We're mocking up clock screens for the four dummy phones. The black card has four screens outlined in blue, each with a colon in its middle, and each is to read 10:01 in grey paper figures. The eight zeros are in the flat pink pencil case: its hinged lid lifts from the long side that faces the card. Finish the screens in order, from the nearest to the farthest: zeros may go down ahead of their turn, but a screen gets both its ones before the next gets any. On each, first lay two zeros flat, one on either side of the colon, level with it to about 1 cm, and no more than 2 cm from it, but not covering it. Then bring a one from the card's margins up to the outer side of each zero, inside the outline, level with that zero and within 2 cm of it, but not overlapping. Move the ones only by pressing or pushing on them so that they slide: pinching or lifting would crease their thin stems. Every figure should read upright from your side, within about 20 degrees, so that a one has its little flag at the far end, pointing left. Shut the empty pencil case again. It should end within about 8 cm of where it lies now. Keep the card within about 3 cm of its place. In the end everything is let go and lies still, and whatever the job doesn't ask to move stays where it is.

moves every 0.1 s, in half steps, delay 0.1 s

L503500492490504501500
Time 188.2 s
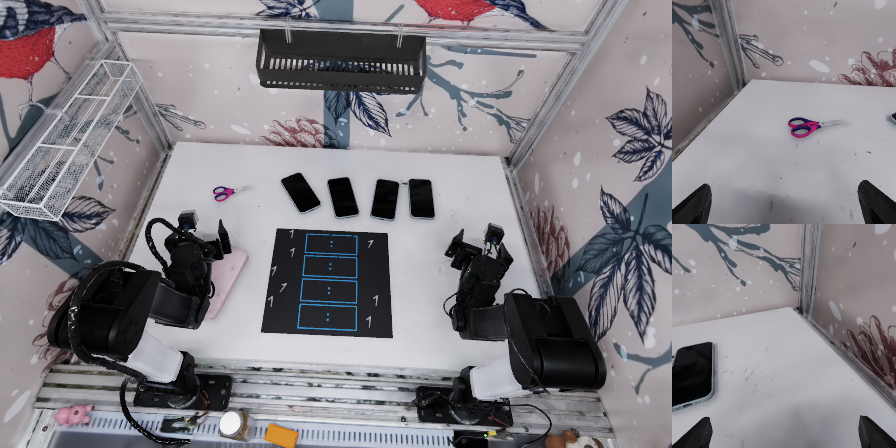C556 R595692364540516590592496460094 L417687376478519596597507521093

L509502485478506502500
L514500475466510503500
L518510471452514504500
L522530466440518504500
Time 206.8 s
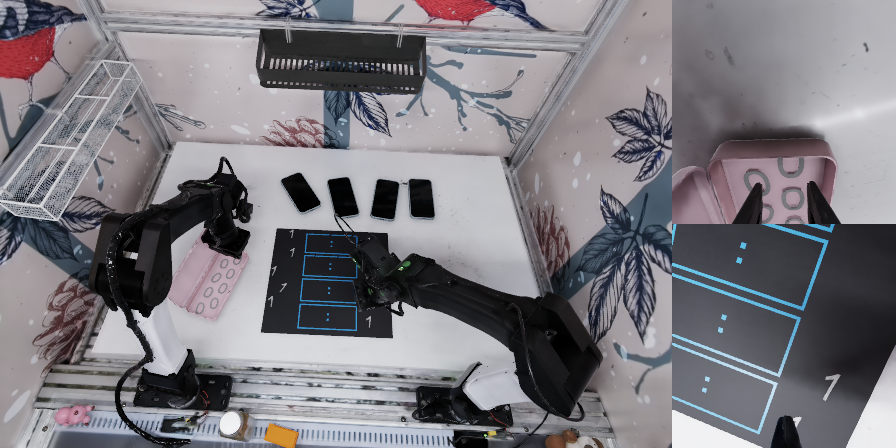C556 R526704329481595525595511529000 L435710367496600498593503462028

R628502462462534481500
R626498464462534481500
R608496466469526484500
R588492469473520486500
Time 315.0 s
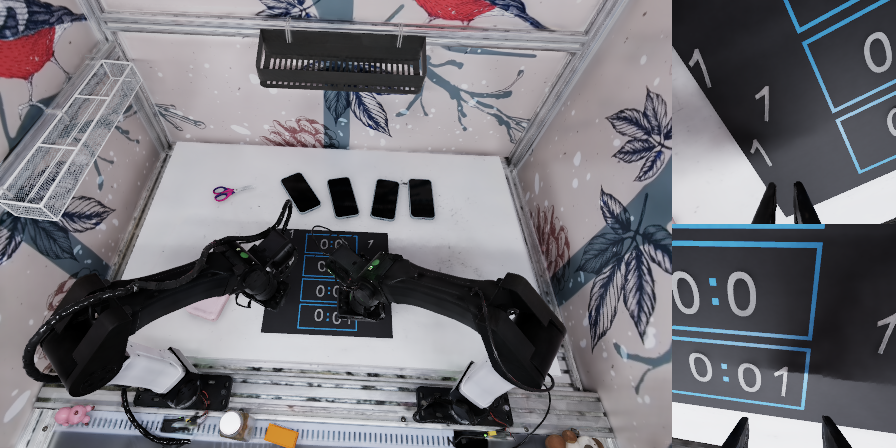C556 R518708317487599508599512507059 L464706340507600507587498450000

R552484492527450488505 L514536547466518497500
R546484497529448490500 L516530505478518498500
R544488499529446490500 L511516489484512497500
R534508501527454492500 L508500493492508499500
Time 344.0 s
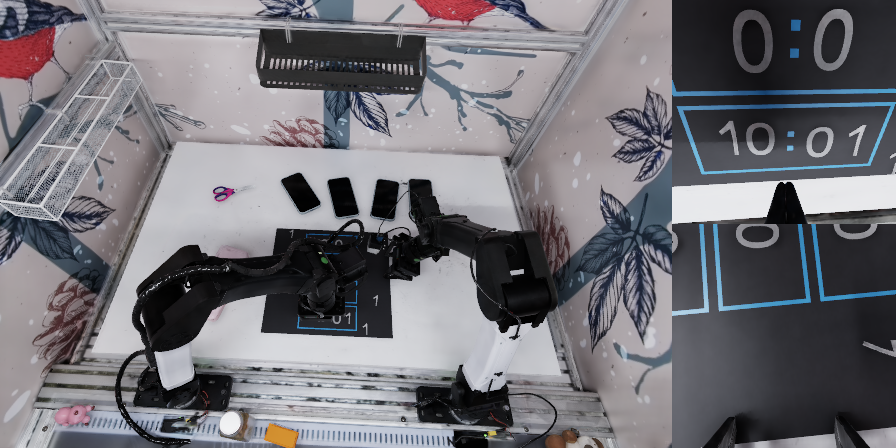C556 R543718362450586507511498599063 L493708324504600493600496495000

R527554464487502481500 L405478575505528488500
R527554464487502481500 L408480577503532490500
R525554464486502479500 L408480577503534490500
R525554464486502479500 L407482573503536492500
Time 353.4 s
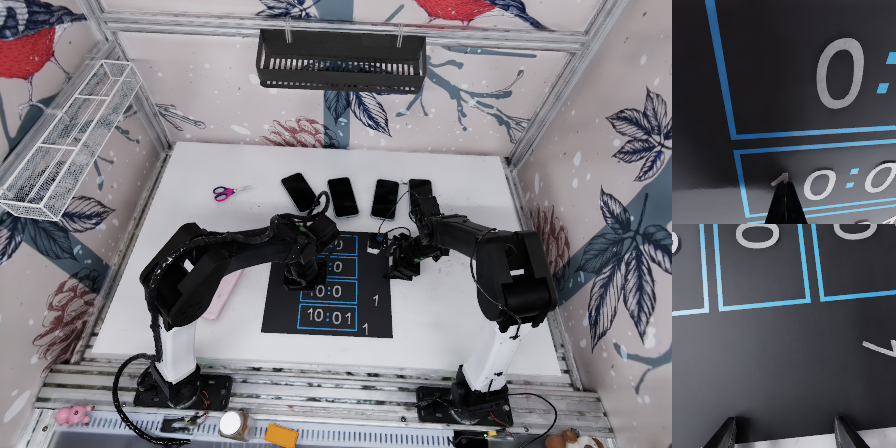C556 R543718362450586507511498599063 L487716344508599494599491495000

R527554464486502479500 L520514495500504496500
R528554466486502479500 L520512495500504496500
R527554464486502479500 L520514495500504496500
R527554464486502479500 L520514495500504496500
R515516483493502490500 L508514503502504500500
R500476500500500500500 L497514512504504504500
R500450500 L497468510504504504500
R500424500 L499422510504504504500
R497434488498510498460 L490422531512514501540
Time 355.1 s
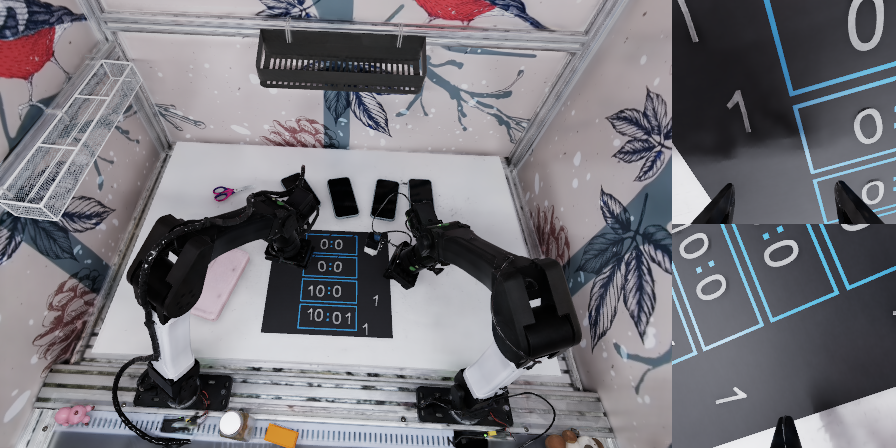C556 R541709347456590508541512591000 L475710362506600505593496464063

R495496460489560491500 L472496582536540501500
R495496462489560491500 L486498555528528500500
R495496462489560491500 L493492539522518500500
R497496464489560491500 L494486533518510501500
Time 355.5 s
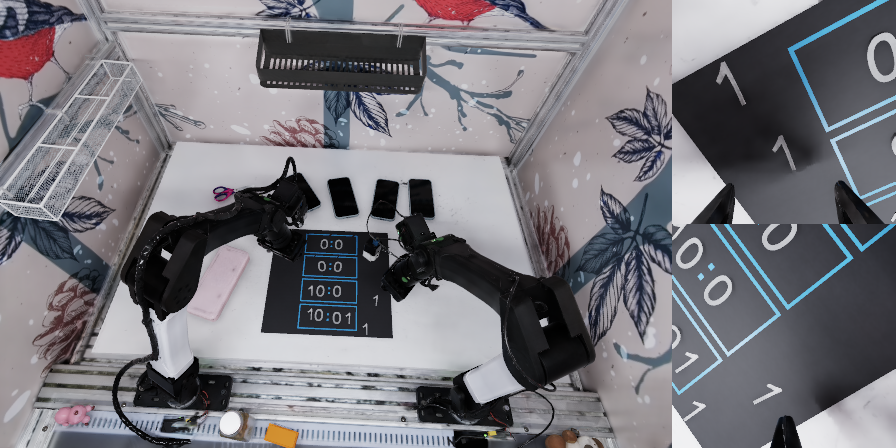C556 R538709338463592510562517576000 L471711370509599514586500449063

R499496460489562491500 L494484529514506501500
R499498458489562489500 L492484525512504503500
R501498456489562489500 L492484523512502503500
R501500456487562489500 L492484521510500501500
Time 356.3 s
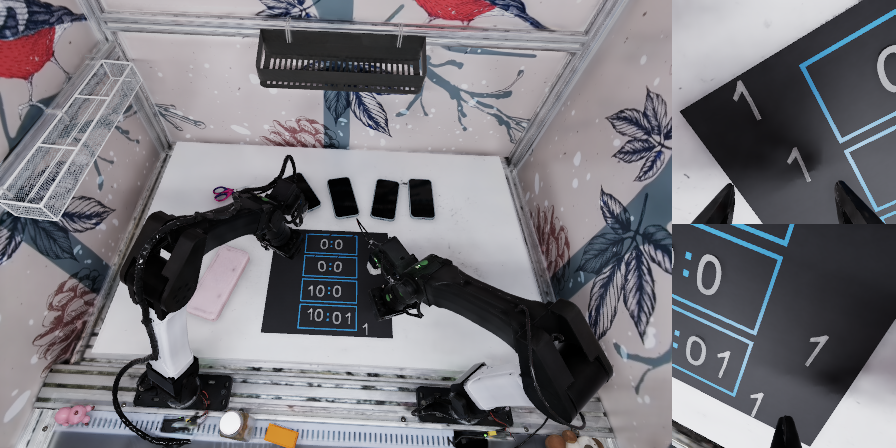C556 R531707319476597509593520530000 L470711373508598519584504446063

R503504454489562489500 L504488504
R497522466493554490500 L504488504
R490536479497544492500 L504488504
R497532492502530494500 L504492504
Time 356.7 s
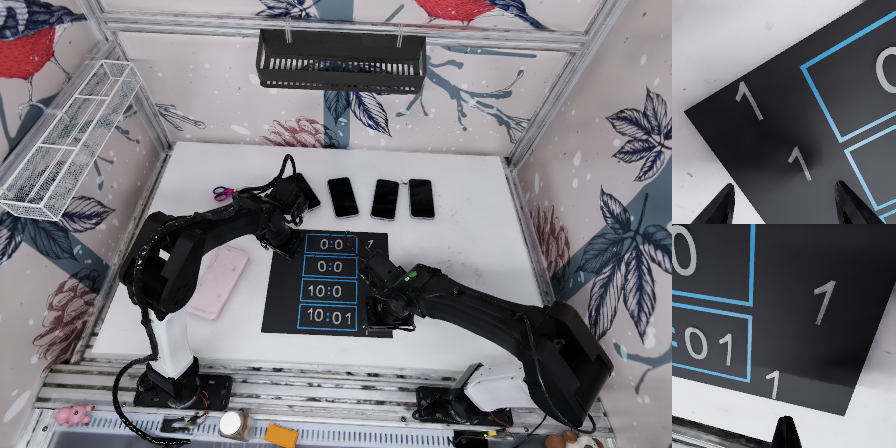C556 R528709311482598506598518507000 L470709373508598520584504446063

R500522504506520496500 L502496502
R503508512508512497500
R503504510510508497500
R505504508510506495500
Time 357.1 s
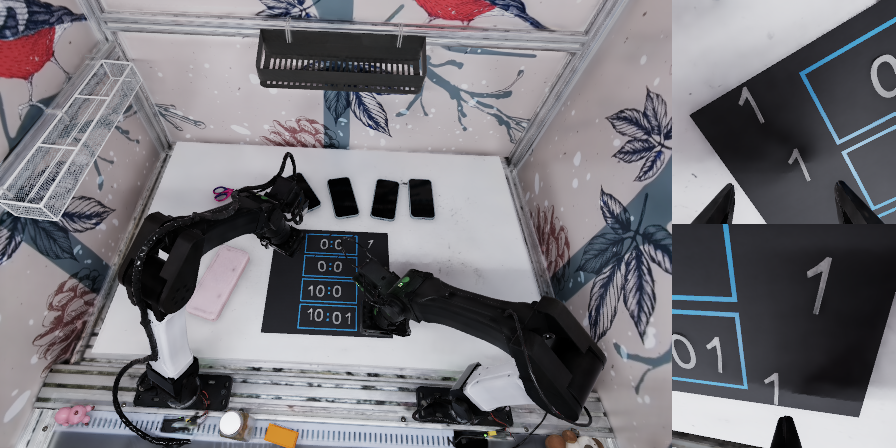C556 R527711310483598505598517499000 L471709374509597521584504446063

R507504508510504495500
R507504508508502497500
R506502506
R502498504
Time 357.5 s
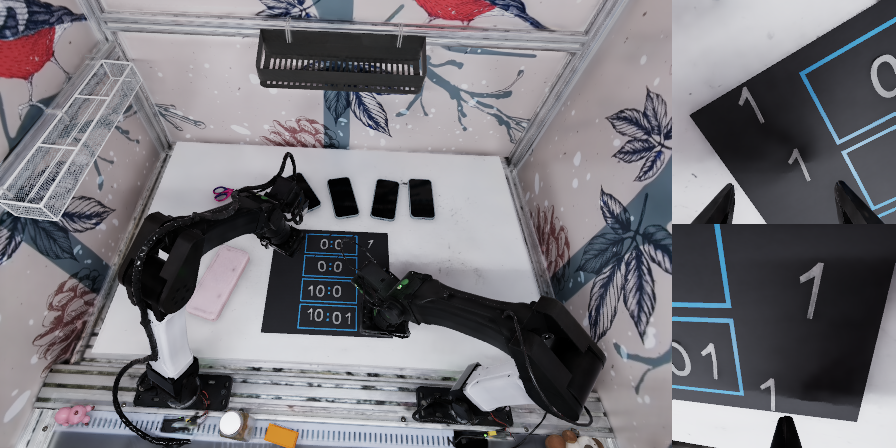C556 R527712311485599508599515499000 L471709374509597521584504446063

R500496504
R498496502
hold
hold
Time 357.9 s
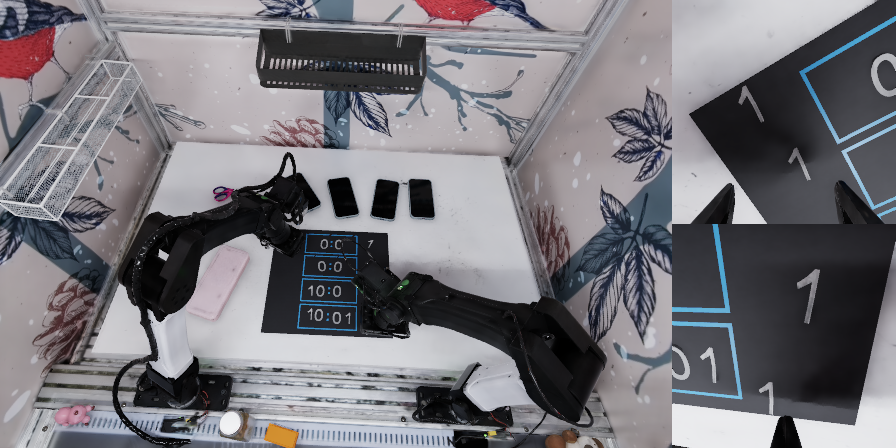C556 R527712312485598510599515498000 L471709374508597521584504446063

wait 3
R496508498 L500516502
R490518499 L498530506
R486524499 L498538506
R484526499 L498546502
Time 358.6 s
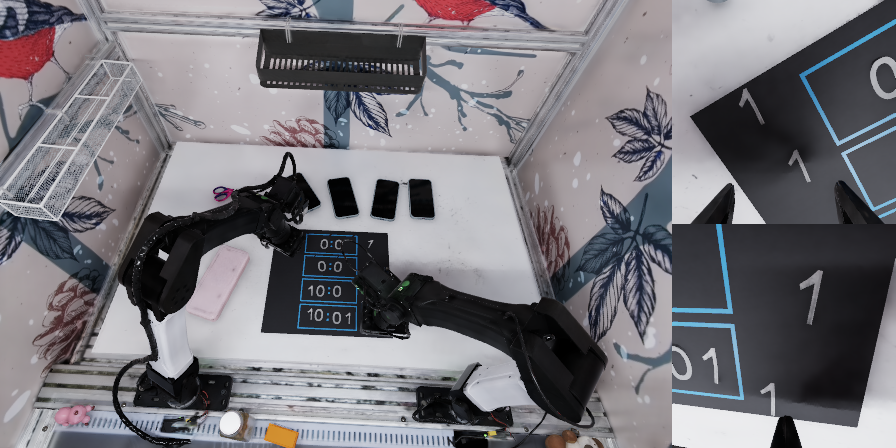C556 R526713312484598510599516499000 L471709375509597523584504446063

R488526501 L494552494
R490522501 L489556491494498502500
R494516500 L487554487492498503500
R496514498 L487552485492498505500
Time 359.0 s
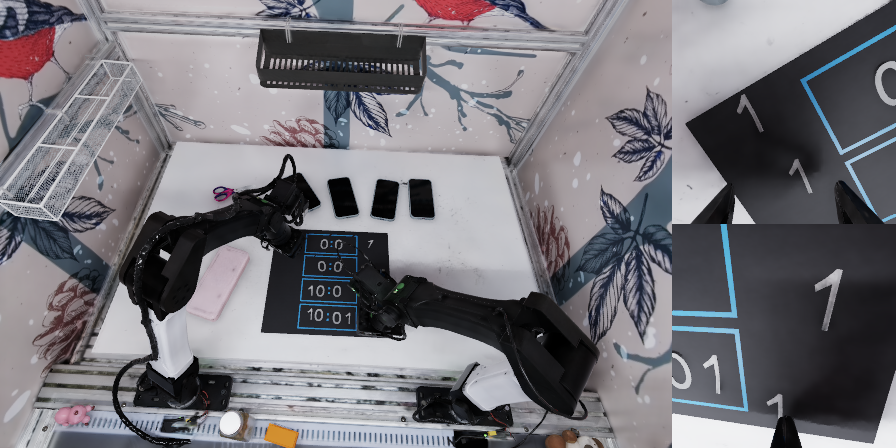C556 R525715312483598511599517499000 L471711375510597523584505446063

R498512498 L487554485490498505500
R500512496 L487558485490500505500
R500512496 L489552487490500505500
R502512496 L489544487492500505500
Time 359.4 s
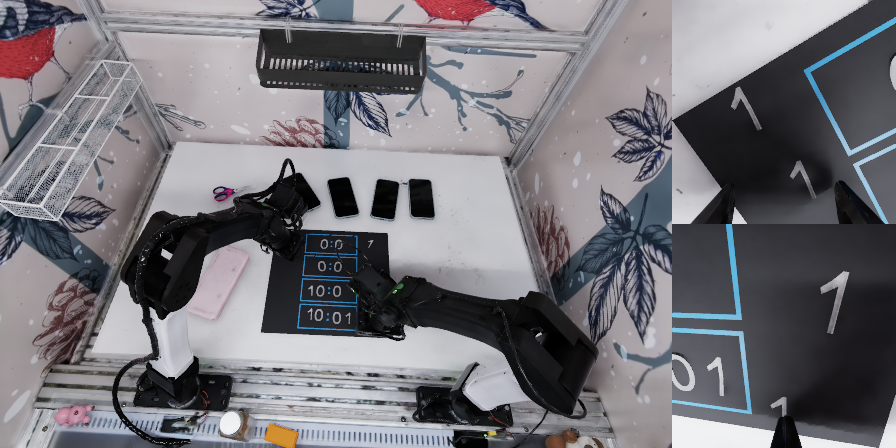C556 R524715312483598511598517499000 L470714374509597522584504446063

R502508498 L491536491492498503500
R502504500 L491534491494498502500
L491534491494500502500
L491534491492500503500
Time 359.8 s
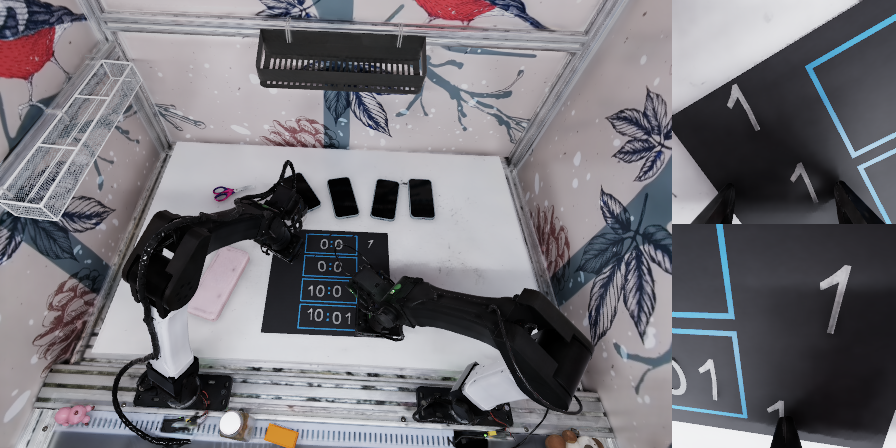C556 R525716312484598510599516499000 L470715374509597522584504446063

L491532491492500505500
L493530488492500505500
L491530491494500504500
L491530491494500504500
R500504500 L487540481490500507500
R500510500 L482550471487500509500
R496510504 L482548471487500509500
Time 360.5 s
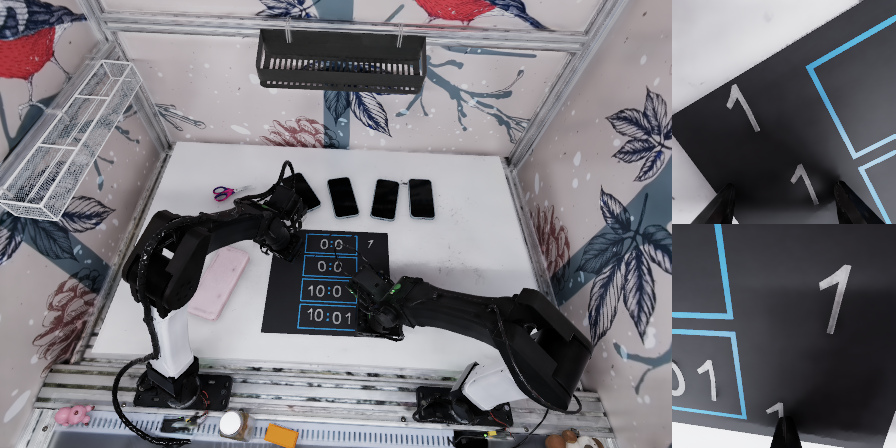C556 R525717312484598509599516499000 L470715374510597522584504446063

R493506509 L482548471486500507500
R491506511500504500500 L482548471487500509500
R489506515500506500500 L482548471487500509500
R487506517500512500500 L482548471487500509500
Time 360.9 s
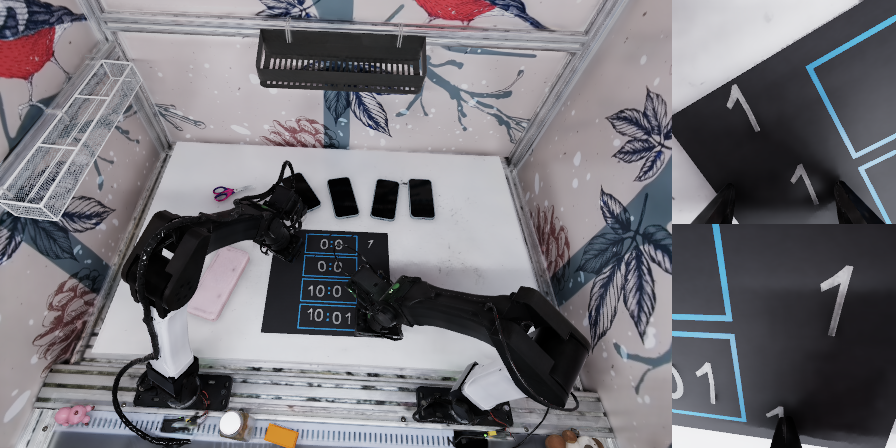C556 R525717312486599508599515498000 L470715374510597522584504446063

R483506519500518502500 L482548471487500509500
R482506521502526504500 L482548471487500509500
R480506524504532504500 L482548471487500509500
R480506528504534504500 L482548471487500509500
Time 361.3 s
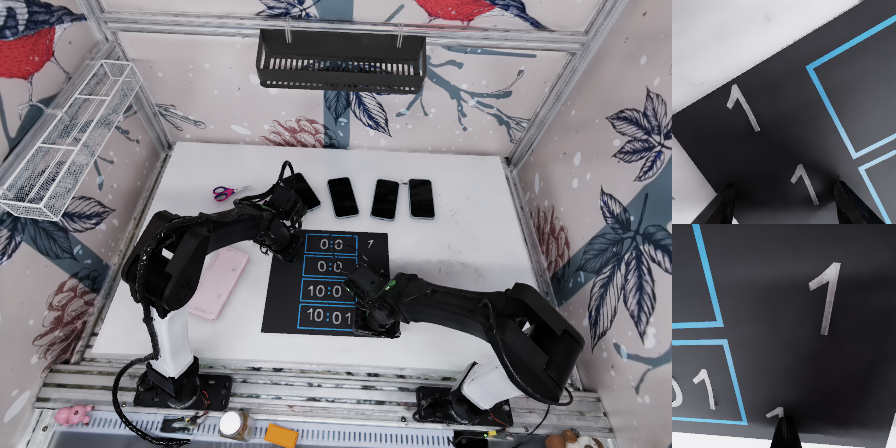C556 R524717312488599507599513490000 L470715374510597522584504446063

R478506530506536504500 L482548471487500509500
R478506534508534505500 L482548471485500509500
R479506538510530505500 L482548471485500509500
R482506550512522505500 L482548471485500509500
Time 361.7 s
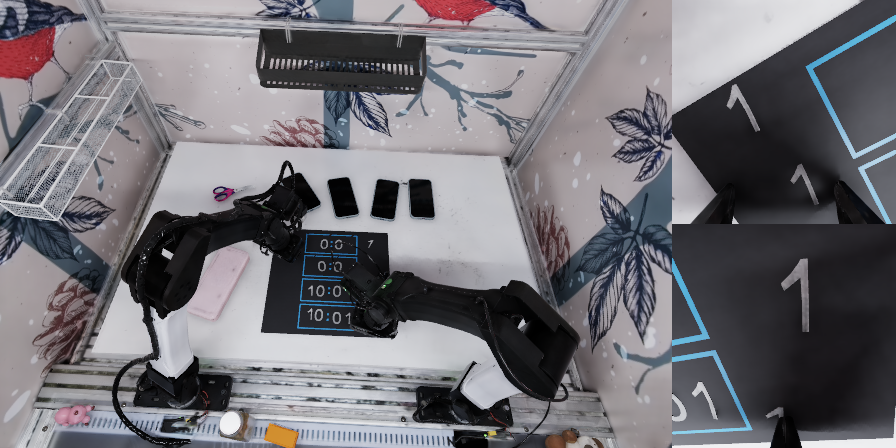C556 R522716312490599506596511473000 L470715374510597522584504446063

R482506559514516505500 L482548471487500509500
R479506570516510505500 L482548471485500509500
R476506580517508507500 L482548471485500509500
R473506590521506508500 L482548471485500509500
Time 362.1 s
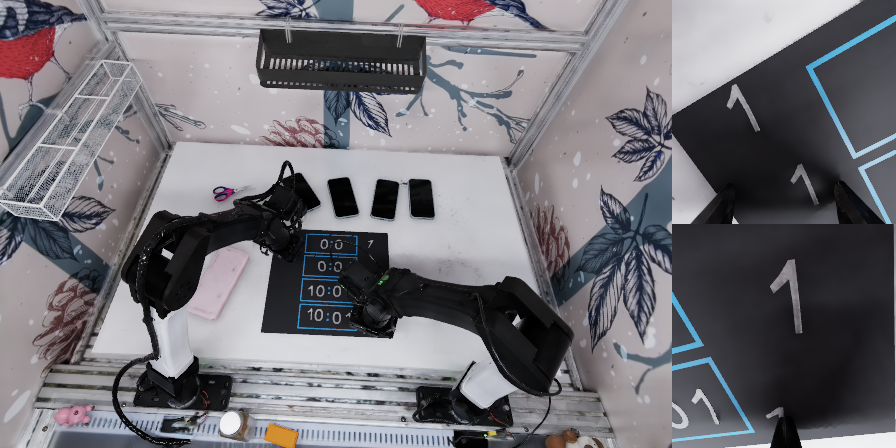C556 R522716313492600503595508469000 L470715374510597522584504446063

R471506598525506508500 L482548471485500509500
R471508600525502508500 L482548469485500509500
R470506603527502508500 L482548469485500509500
R467506599527496508500 L482548469485500509500
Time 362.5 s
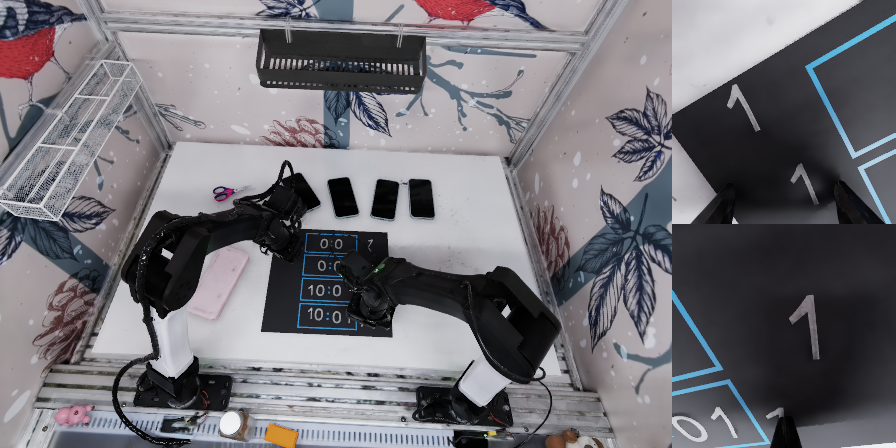C556 R521716317492600501594508467000 L470715374510597523584504446063

R463508595527492508500 L481548467485500509500
R463506591527484508500 L482548469485500509500
R460508587525476508500 L481548467485500509500
R460508587525470510500 L482548469485500509500
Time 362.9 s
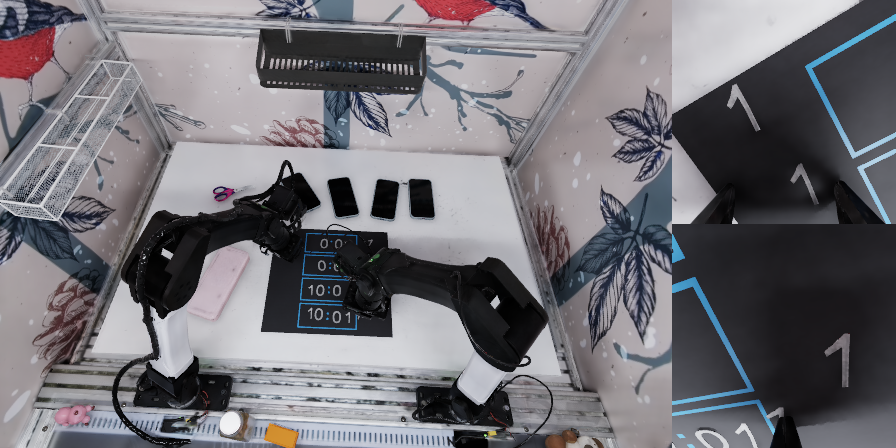C556 R519716322492600501596508472000 L470715374510597523584504446063

R462508583525466510500 L482548469485500509500
R464508581523466512500 L482548469485500509500
R466508577523466512500 L482548469485500509500
R470510576521472512500 L482548469485500509500
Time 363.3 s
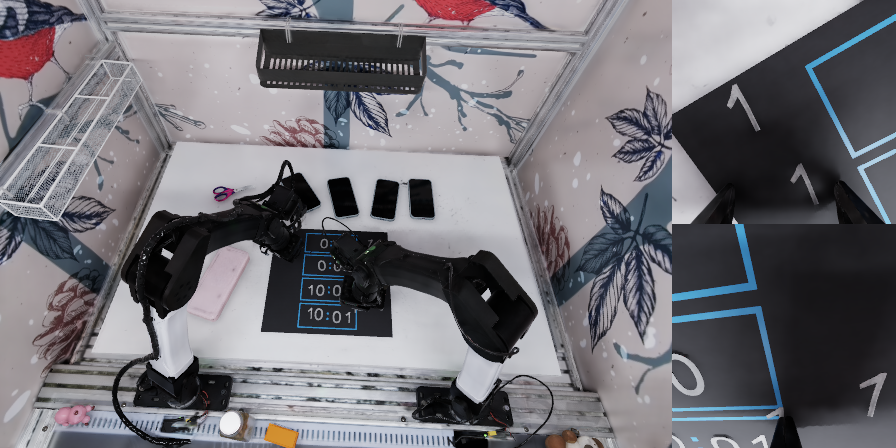C556 R518716327490600501599510489000 L470715374510597523584504446063

R474510576521478510500 L482548469485500509500
R477510570521486510500 L481548467485500511500
R479510564521492508500 L482548469485500511500
R480510558521496508500 L482548469485500509500
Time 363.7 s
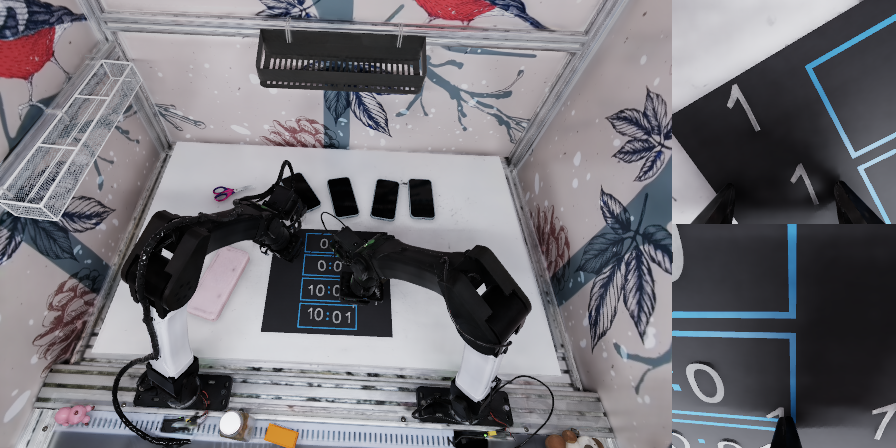C556 R517716329488599500599512497000 L470715374510597523584504446063

R480510558521498508500 L483548467485500509500
R480510558521498508500 L483548467485500509500
R480510558521500508500 L481548467485500509500
R480510558521500508500 L481548467485500509500
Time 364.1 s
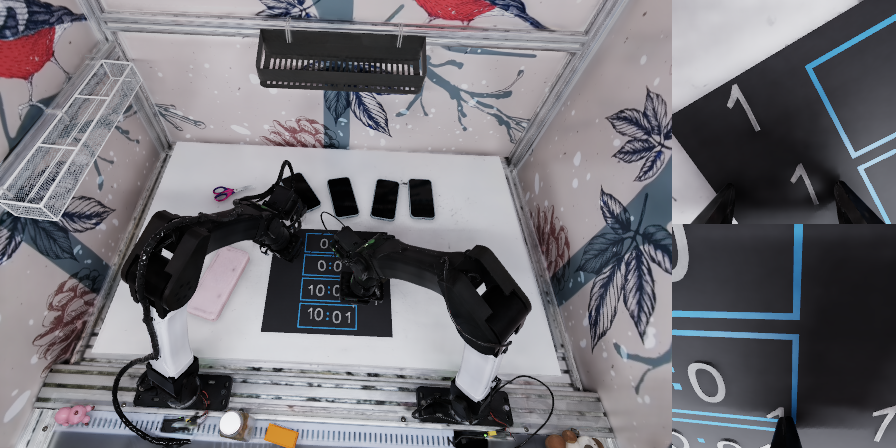C556 R517716329488599500599512498000 L470715374510597523584504446063

R482510557521500508500 L483548467485500509500
R477510564521500508500 L481548467485500509500
R473510570521500508500 L481548467485500509500
R470510578521500508500 L483548467485500509500
R468510579521500508500 L481548467485500509500
R468510579519500509500 L481548467485500509500
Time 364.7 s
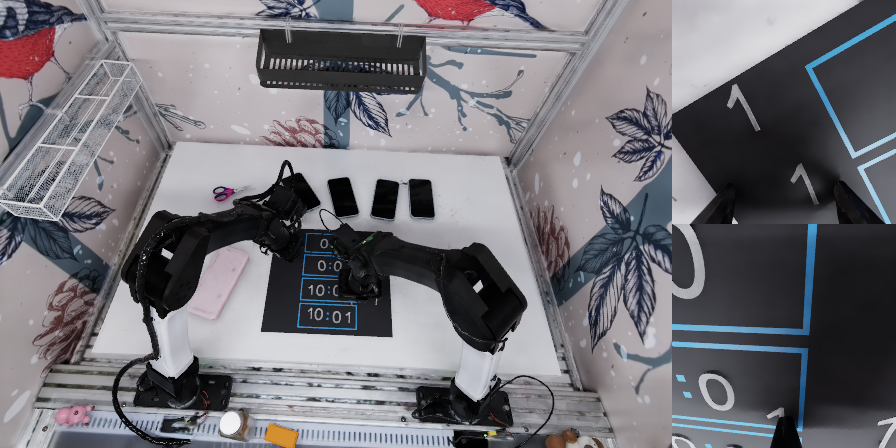C556 R516716332488599500599512499000 L470715374510597523584504446063

R469510574519500507500 L481548467485500509500
R475510566519500507500 L481548467485500509500
R482510554516500505500 L481548467485500509500
R487512545516500505500 L481548467485500509500
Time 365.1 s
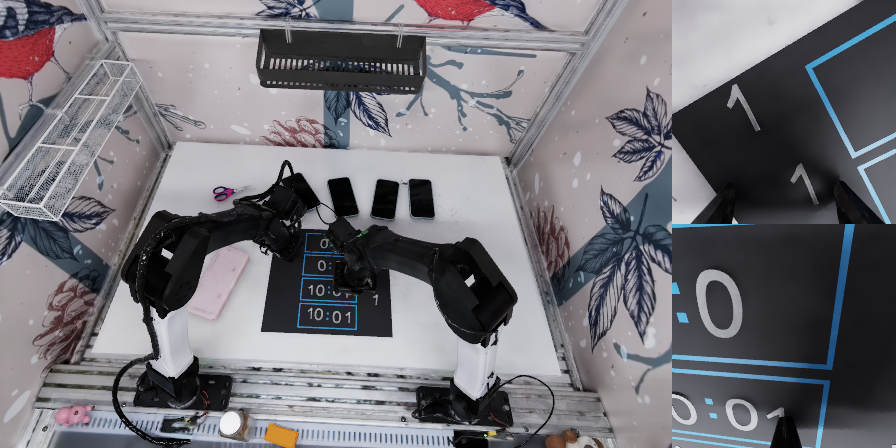C556 R513716336487599502599513499000 L470715374510597523584504446063

R487512545516500505500 L481548467485500509500
R487512545516500505500 L482548469485500509500
R487512545516500505500 L481548467485500509500
R487510545516500505500 L481548467485500509500
R487510545516500505500 L482548469485500509500
R494510523508500501500 L482548469485500509500
R500512500500500500500 L481548467485500509500
R500512500 L482548469485500511500
R502512502 L482548469485500511500
R502466502 L481548467485500509500
R502420502 L483548467485500509500
R532422494504506502500 L483548467485500509500
R561434483508512503500 L481548467485500509500
R605460462510518503500 L481548467485500509500
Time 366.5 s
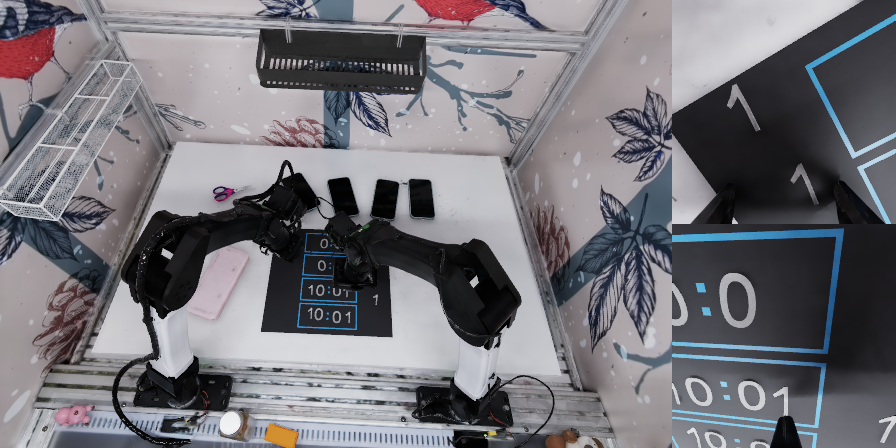C556 R515709335486599504599514498000 L470715374510597523584504446063

R633482454508522501500 L481548467485500509500
R598506471510518503500 L481548467485500509500
R552522492512512505500 L481548467485500509500
R511518509512504505500 L481548467485500509500
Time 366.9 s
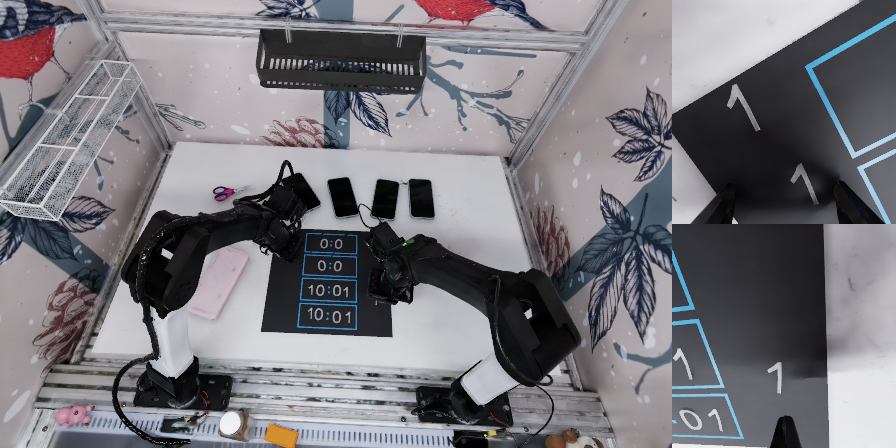C556 R534710327489599506598512485000 L470715374510597523584504446063

R495508514510500505500 L481548467485500509500
R491494517510500505500 L481548467485500509500
R495492512506500506500 L481548467485500509500
R498494506 L481548467485500509500
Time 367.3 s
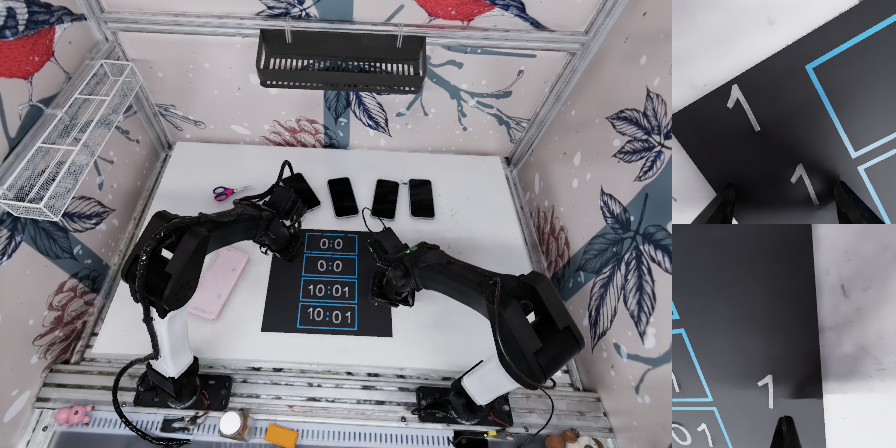C556 R533712328487599510598514485000 L470715374510597523584504446063

R500494502 L481548467485500509500
R500494500 L481548467485500509500
R500494500 L481548467485500509500
R498494500 L482548469485500509500
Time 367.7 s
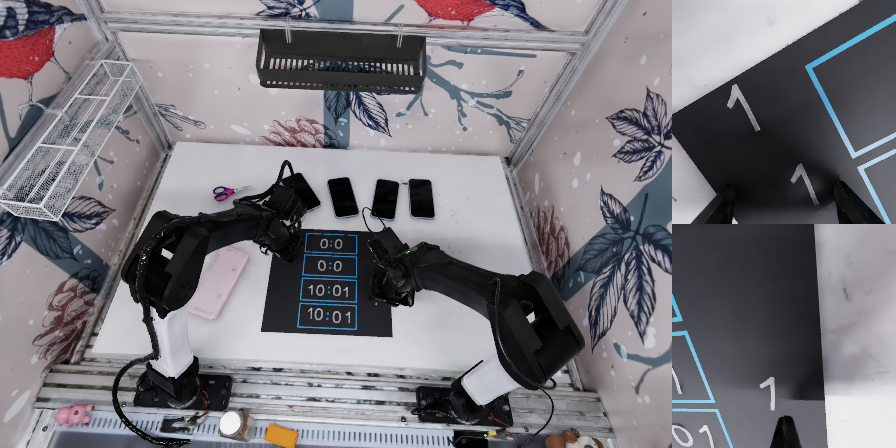C556 R533712328487599510598515485000 L470715374510597523584504446063

R498494500 L482548469485500509500
R500498500 L482548469485500509500
L481548467485500511500
L482548469485500511500
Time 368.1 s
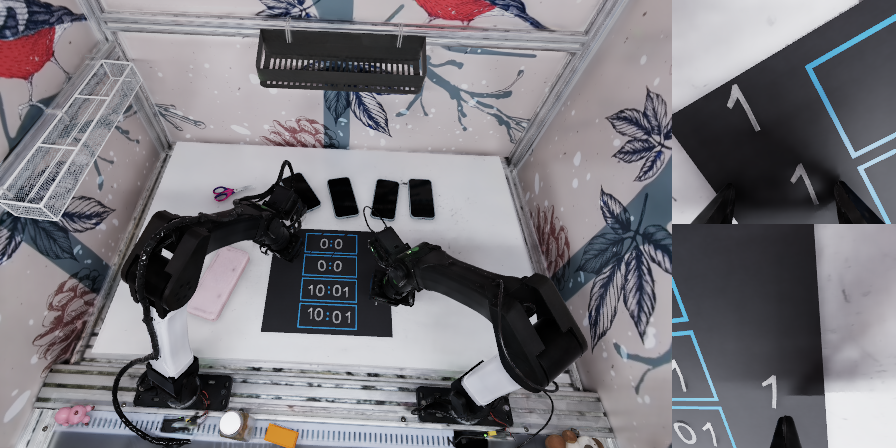C556 R533712329486598511598515485000 L470715374510597523584504446063

L482548469485500509500
L483548467485500509500
R494508502 L483548467485500509500
R490518507 L481548467485500509500
R489524509 L481548467485500509500
R490530507 L481548467485500509500
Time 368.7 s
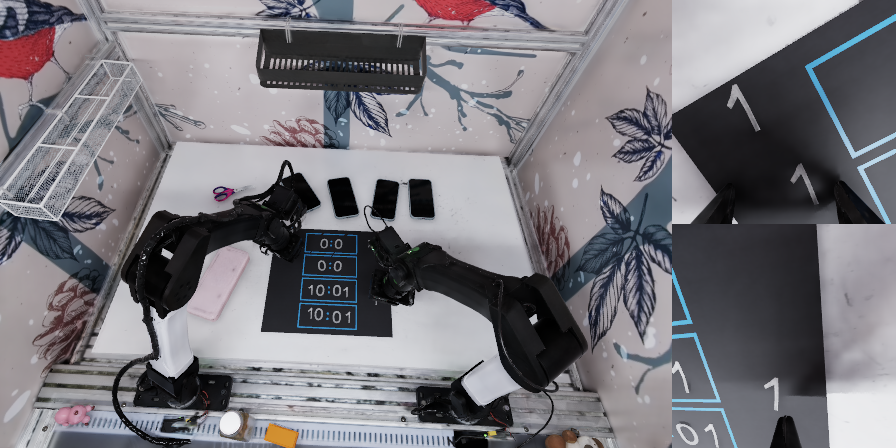C556 R533712330485598512598517486000 L470715374510597523584504446063

R492532503 L481548467485500509500
R494528502 L481548467485500509500
R494520500 L481548467485500509500
R496516498 L481548467485500509500
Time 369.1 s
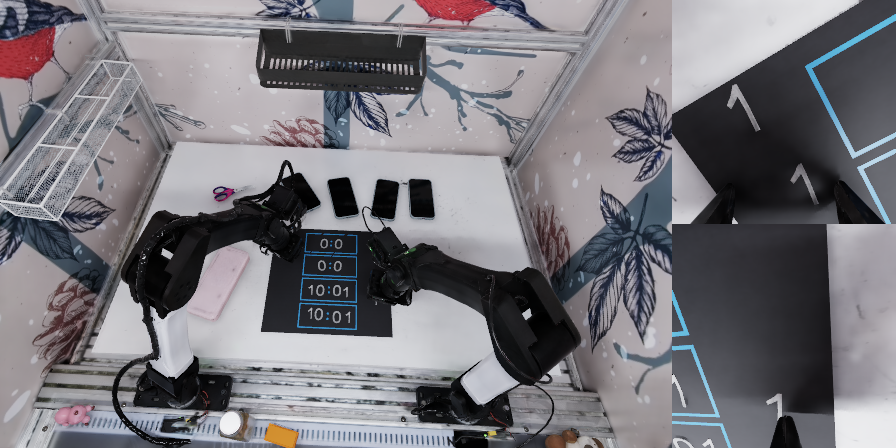C556 R532714331485598512598517486000 L470715374510597523584504446063

R498514496 L481548467485500509500
R498514496 L481548467485500509500
R498516496 L481548467485500509500
R498512496 L481548467485500509500
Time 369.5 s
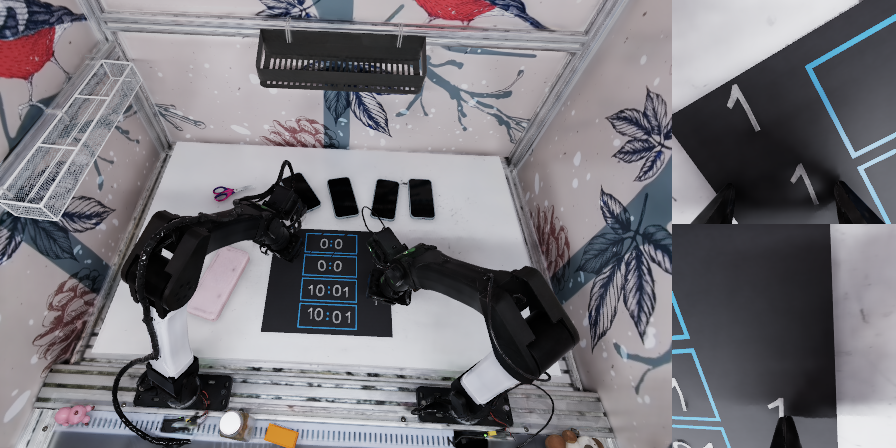C556 R532715331485598512598516486000 L470715374510597523584504446063

R498506496 L482548469485500509500
L481548467485500509500
L481548467485500509500
L481548467485500509500
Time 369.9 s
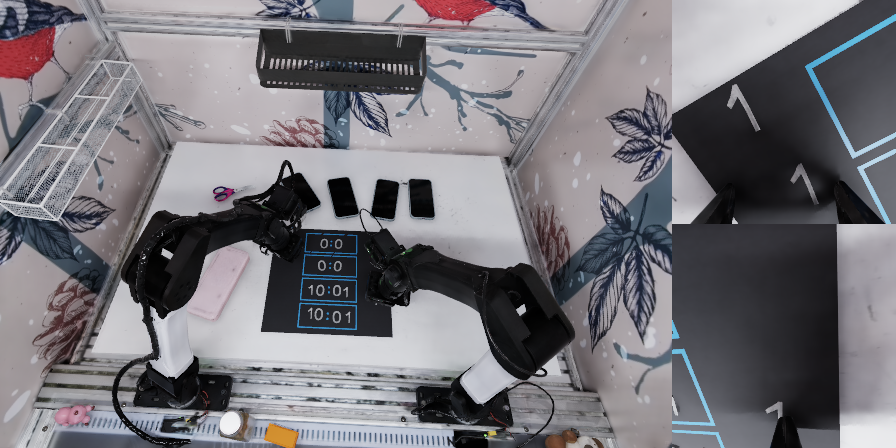C556 R532716330486598511598516486000 L470715374510597523584504446063

L481548467485500509500
R500506500 L482548469485500511500
R500514500 L481548467485500511500
R493518511500496498500 L481548467485500509500
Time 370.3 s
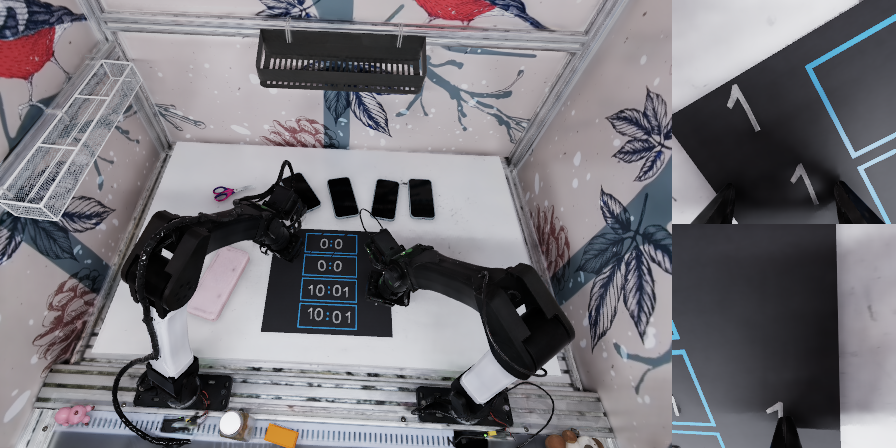C556 R531716330486598511598516485000 L470715374510597523584504446063

R485518519 L483548467485500509500
R478516528500492498500 L483548467485500509500
R471514538502492500500 L481548467485500509500
R469508542504490502500 L481548467485500509500
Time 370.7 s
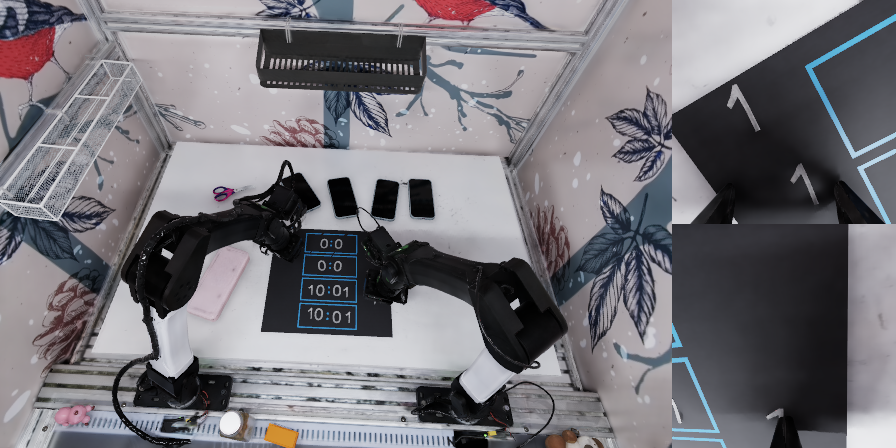C556 R530717332487599509598514485000 L470715374510597523584504446063

R467504547506488502500 L481548467485500509500
R467502547506488502500 L481548467485500509500
R467502545506488502500 L481548467485500509500
R471502542504488502500 L481548467485500509500
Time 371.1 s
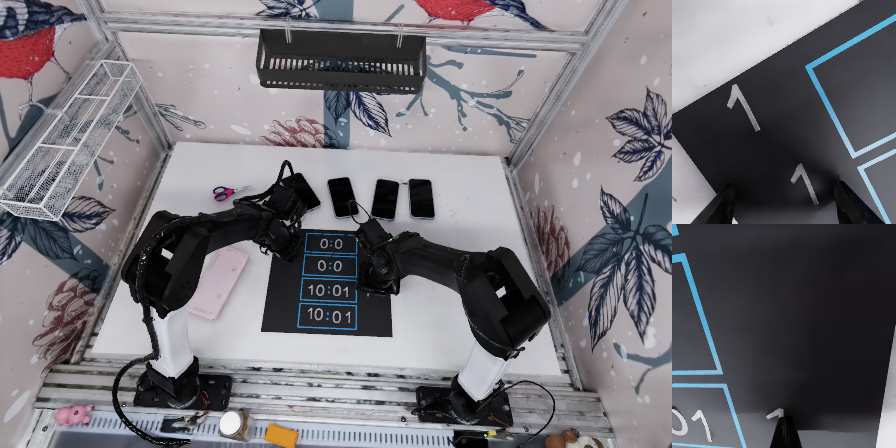C556 R526717338486599509598515489000 L470715374510597523584504446063

R473504538502488500500 L481548467485500509500
R473506538502486500500 L481548467485500509500
R475508536502486500500 L481548467485500509500
R474510534502488500500 L481548467485500509500
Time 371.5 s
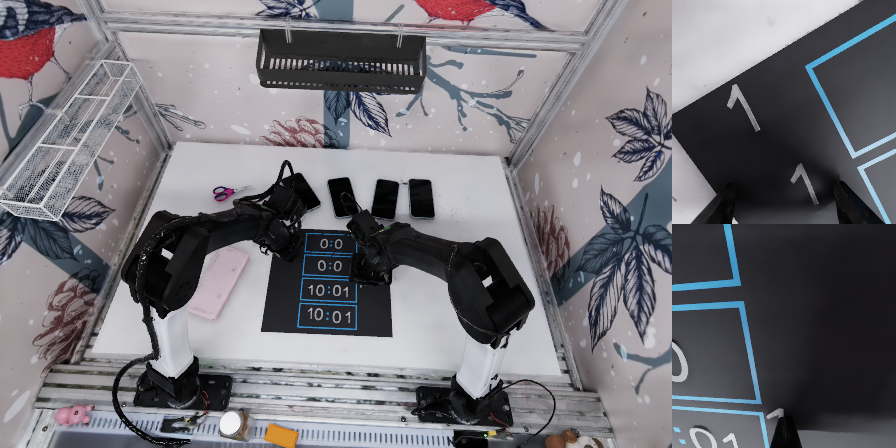C556 R522717344485598509599516493000 L470715374510597523584504446063

R474510534502488500500 L481548467485500509500
R475512536502488498500 L481548467485500509500
R475514538500488498500 L481548467485500509500
R484514527500492498500 L481548467485500509500
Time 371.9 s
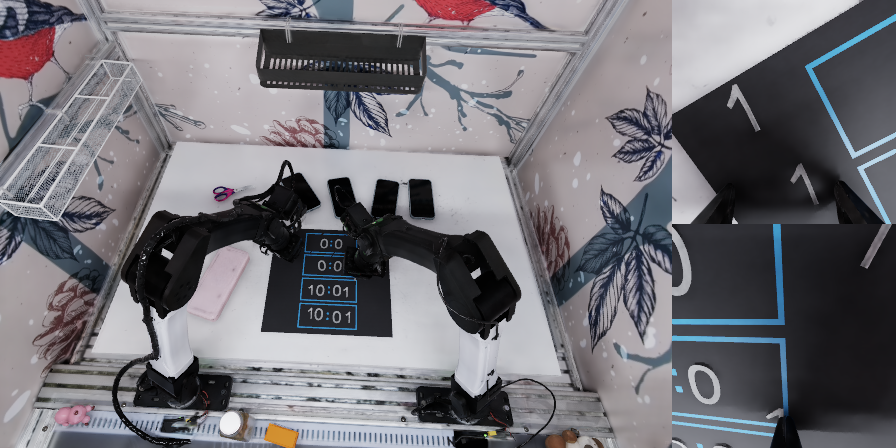C556 R518717349484598509599516496000 L470715374510597523584504446063

R488514523500494498500 L481548467485500509500
R492516521 L481548467485500511500
R490516525 L481548467485500511500
R492516523 L481548467485500509500
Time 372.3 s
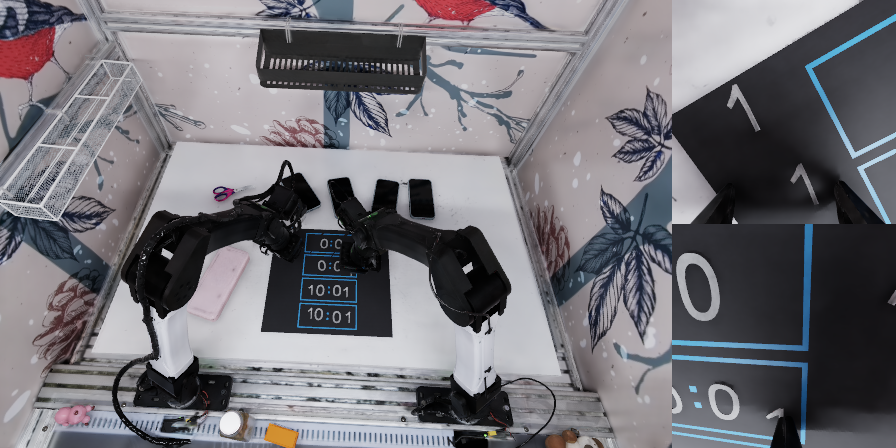C556 R516717352484598509599516497000 L470715374510597523584504446063

R494518521 L483548467485500509500
R494518521 L483548467485500509500
R492518525 L481548467485500509500
R492520527 L481548467485500509500
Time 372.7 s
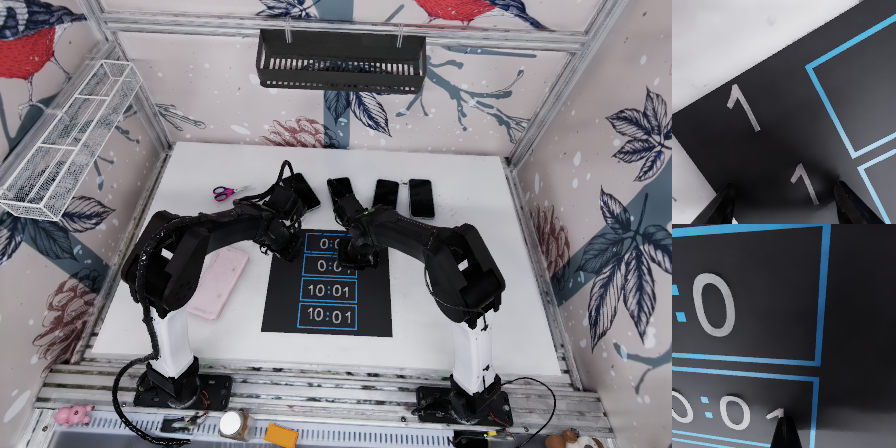C556 R515717354484598508599516497000 L470715374510597523584504446063

R496520520 L481548467485500509500
R499520514 L483548467485500509500
R501520510 L481548467485500509500
R501520510 L481548467485500509500
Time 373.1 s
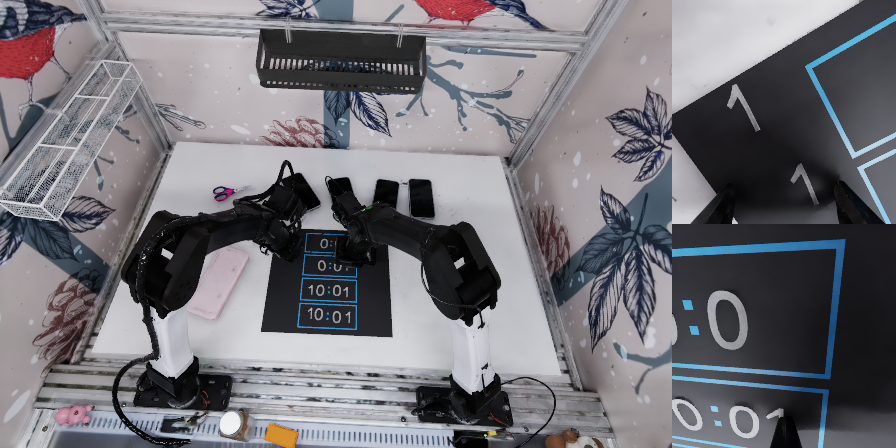C556 R514717355484598509599516498000 L470715374510597523584504446063

R500500500500500500500 L481548467485500509500
L481548467485500509500
L481548467485500509500
L481548467485500509500
L481548467485500509500
L481548467485500509500
L481548467485500509500
L481548467485500509500
L481548467485500509500
L481548467485500509500
L481548467485500509500
L481548467485500511500
R504456498 L491512485492500505500
R506412494 L500478500500500500500
R516414497506490498540 L500448500
R524424500512482497540 L498418500
R542448499518468493540 L500420502496494498460
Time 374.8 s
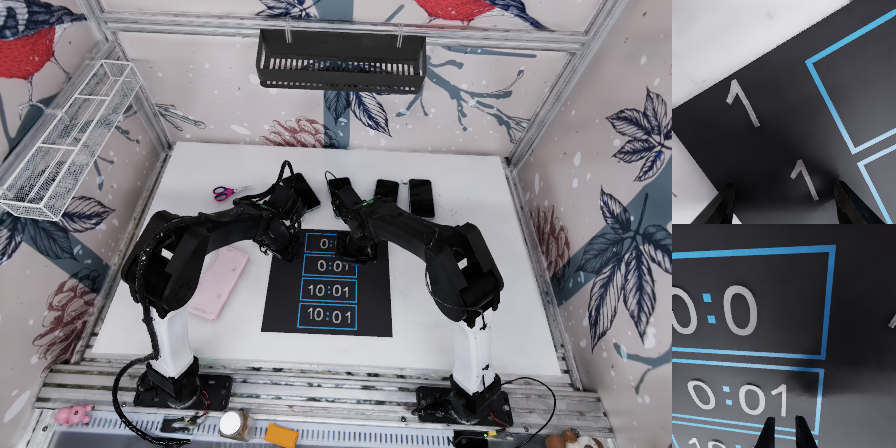C556 R514711355484598508599516499027 L470715373509597521584503446063

R556470500519460489525 L500432502494486496460
R566482501523454486517 L497454492484476497460
R567480511527452486505 L495472484474470496475
R562476519531450488500 L497482484467464494488
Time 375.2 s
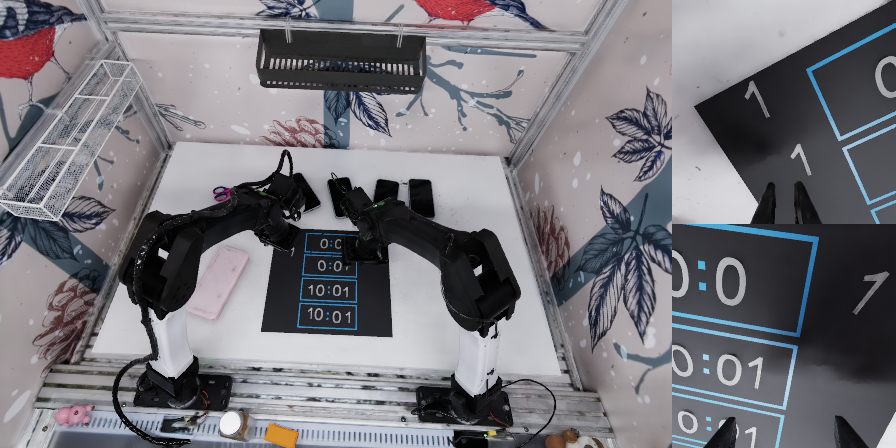C556 R524709352488599511598510519063 L470706374508598517588500453000

R558476524533448487500 L497494480464462497500
R546496525529456490500 L496502476460462497500
R536514523523464492500 L500502474460462497500
R520510523518476497500 L509510481468468496500
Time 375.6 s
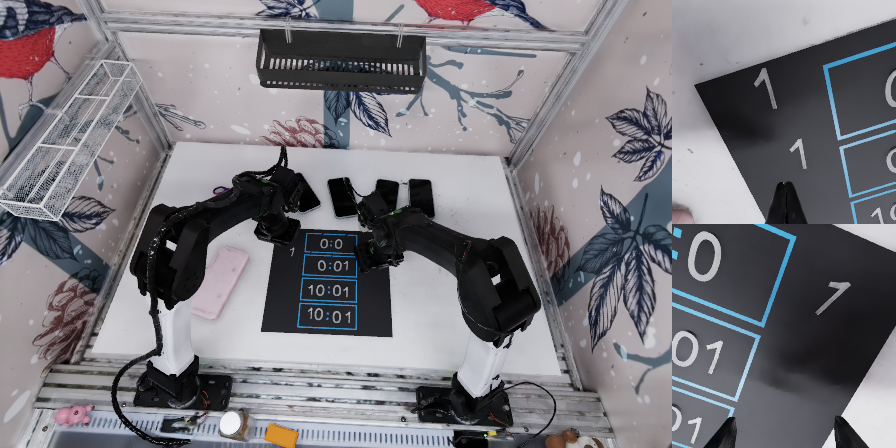C556 R533711354490598518592502540063 L469708374509600502595493469000

R512496521516484499500 L513520485474474498500
R506486522514490501500 L513514485482484497500
R505484518512494499500 L509502489488490497500
R507484514508496499500 L508488493494494498500
